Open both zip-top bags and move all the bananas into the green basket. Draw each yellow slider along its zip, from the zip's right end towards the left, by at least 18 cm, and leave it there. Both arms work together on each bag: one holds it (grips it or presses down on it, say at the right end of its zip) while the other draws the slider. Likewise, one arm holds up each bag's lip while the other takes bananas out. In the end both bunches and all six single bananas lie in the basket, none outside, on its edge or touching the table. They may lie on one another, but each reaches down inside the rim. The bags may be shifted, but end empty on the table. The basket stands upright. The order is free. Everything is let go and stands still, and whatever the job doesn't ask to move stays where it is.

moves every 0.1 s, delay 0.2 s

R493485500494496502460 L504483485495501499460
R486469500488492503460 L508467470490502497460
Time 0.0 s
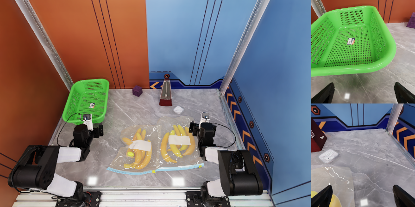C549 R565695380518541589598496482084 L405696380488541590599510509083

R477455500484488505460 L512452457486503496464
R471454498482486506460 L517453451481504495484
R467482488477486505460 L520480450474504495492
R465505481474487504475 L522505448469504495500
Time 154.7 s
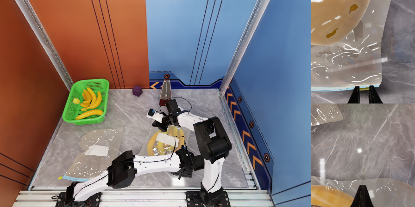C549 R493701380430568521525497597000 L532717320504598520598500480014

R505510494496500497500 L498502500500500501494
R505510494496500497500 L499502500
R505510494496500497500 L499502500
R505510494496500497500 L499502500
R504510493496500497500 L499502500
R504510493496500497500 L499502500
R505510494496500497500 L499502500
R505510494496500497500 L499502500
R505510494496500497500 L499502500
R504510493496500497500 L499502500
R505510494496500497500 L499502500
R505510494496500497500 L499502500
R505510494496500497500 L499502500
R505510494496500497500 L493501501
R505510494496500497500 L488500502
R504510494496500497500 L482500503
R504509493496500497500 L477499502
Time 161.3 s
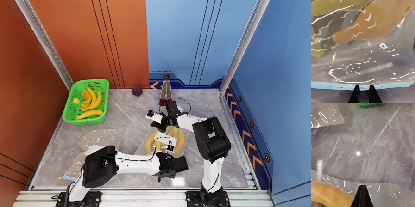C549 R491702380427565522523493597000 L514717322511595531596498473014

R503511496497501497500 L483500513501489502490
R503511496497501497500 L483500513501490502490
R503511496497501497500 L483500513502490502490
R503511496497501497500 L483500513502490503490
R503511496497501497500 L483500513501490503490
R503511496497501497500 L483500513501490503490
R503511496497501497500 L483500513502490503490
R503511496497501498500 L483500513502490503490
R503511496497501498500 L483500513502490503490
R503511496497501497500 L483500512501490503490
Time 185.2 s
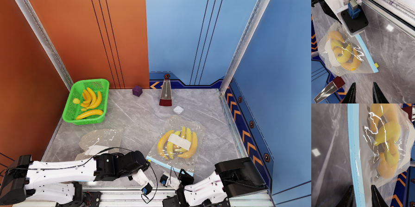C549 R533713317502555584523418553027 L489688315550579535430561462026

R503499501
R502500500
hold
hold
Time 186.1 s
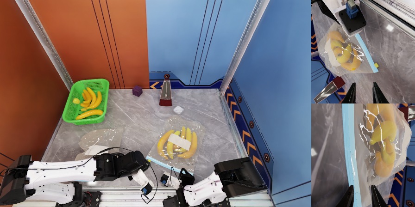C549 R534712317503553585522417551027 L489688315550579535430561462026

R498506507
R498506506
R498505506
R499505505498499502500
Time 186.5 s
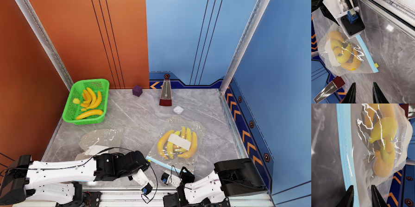C549 R535713320505552585521416550027 L489688315550579535431561462026

R497504505498498502500
R495502506498498502500
R496501506499498502500
R494500504499498502500
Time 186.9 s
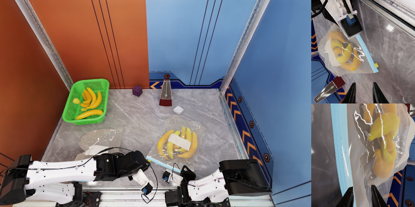C549 R537714322506553585521416551027 L489688315550579535431561462026

R493500502
R493500501
R494500501
R494500501500499503500
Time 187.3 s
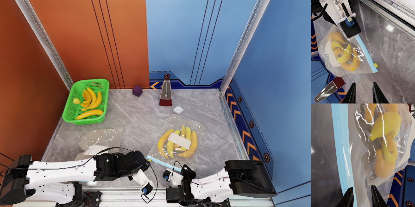C549 R537714323505553585520416551027 L489688315550579535431561462026

R494500501500500503500
R495500501
R496500501
R497499500
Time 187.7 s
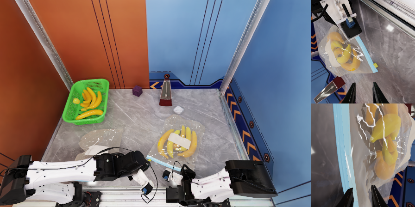C549 R536714323504553585521417551027 L489688315550579535431561462026

hold
hold
hold
R499497501
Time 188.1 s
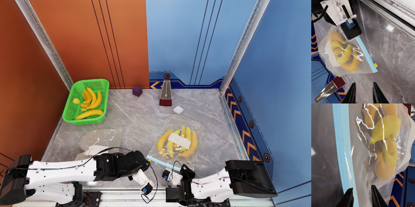C549 R536714323504553584522417551027 L489688315550579535431561462026

R500495502
R500493503
R501491503
R502491503
R502490503
R502489503
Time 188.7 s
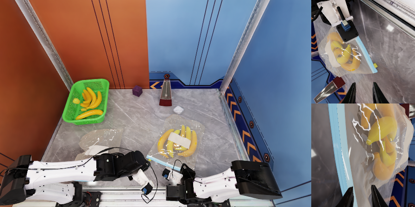C549 R536712324503553585524417551027 L489688315550579535431561462026

R501489503
R501492502
R500495501
R500497500
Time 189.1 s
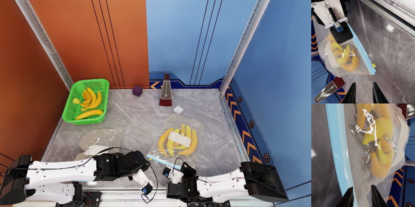C549 R537710325503553585523417551027 L489688315550579535431561462026

R499497500
R499497500
R498497500
R498498500
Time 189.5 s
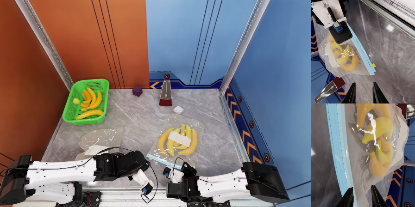C549 R537710325504553585522417551027 L489688315550579535431561462026

hold
hold
hold
hold
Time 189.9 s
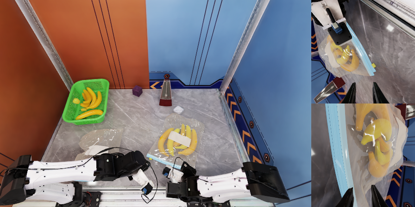C549 R537709325504553585522417551027 L489688315550579535431561462026

R500495500
R500490500
R500486500
R501486500
R503486500
R504487499
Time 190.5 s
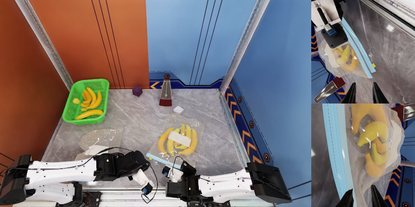C549 R536705325503553585523417551027 L489688315550579535431561462026

R503486499
R503486498
R504493502
R506500505
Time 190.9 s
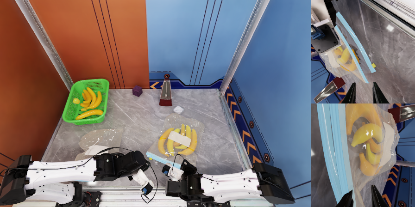C549 R536701325504553585522417551027 L489688315550579535431561462026

R506506507
R506509507
R504511506
R500511502499497500472
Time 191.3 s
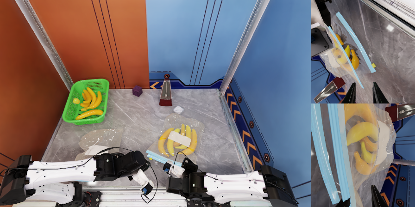C549 R538700327506553585522416550027 L489688315550579535431561462026

R497512498498497500472
R496513495498498501489
R496511495499499502493
R496510496500500503493
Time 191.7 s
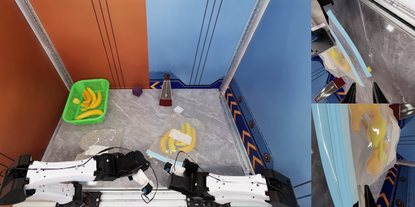C549 R538701327505553584520417551008 L489688315550579535431561462026

R498507498500501504493
R499505499500501504493
R499505499501501504493
R499505499501501504493
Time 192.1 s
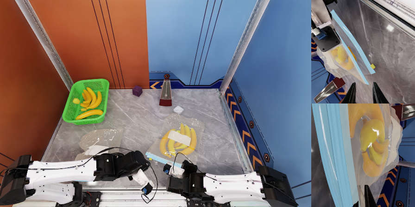C549 R538703326505554584519417552008 L489688315550579535431561462026

R499505499500500504493
R500503500500500503493
hold
hold
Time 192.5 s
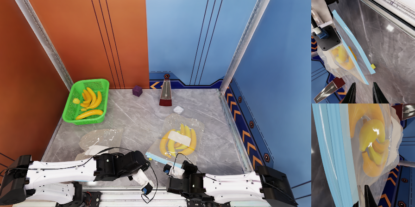C549 R538704326504554584521417552008 L489688315550579535431561462026

hold
hold
hold
hold
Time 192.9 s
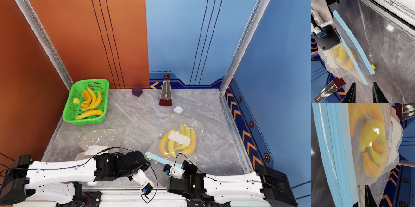C549 R537704326504554584522417552008 L489688315550579535431561462026

hold
hold
hold
hold
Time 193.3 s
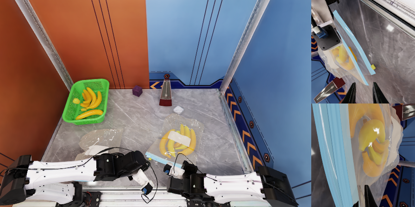C549 R537704326503554584521417552008 L489688315550579535431561462026

hold
hold
hold
R500495500494500503493
R499489499487500506493
